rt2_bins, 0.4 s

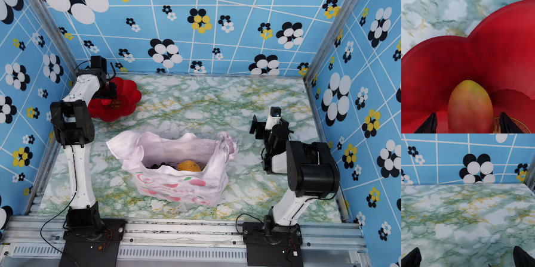R 421 -316 104, 97 -3 -24, -3 -100 0, 92. L 576 391 37, 38 24 -90, 19 -97 -18, 63. Camera -137 -49 900, 52 0 -86, 2 -100 1

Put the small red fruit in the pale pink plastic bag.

0 128 128 128 128 128 128 0 128 128 128 128 129 128 97
